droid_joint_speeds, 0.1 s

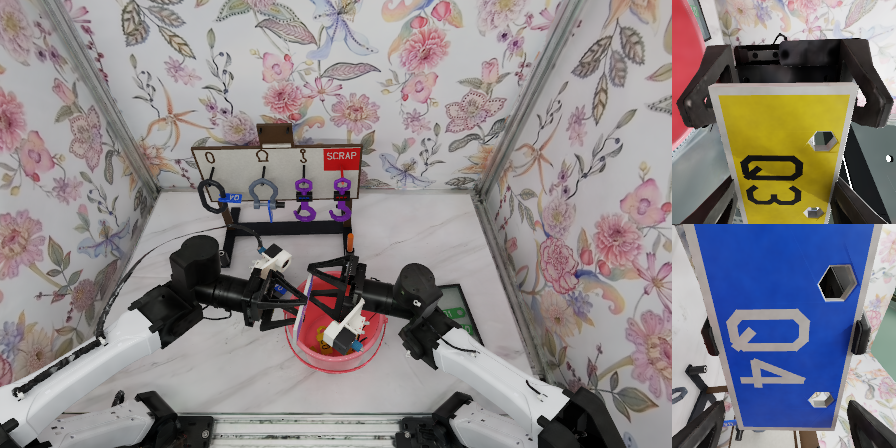R joints 36 60 32 34 -43 -82, 200 -19 314, 19 98 7, 6 -9 99, 87. L joints -37 63 47 2 63 -81, 147 7 318, -18 -98 -11, 2 -12 99, 66. Camera -130 -55 880, 64 0 -77, 0 -100 1

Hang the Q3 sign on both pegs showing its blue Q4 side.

[-0.01, 0.00, 0.01, -0.01, -0.01, -0.01, 0.11, 0.00, 0.00, 0.00, 0.00, 0.00, 0.00, 0.74]
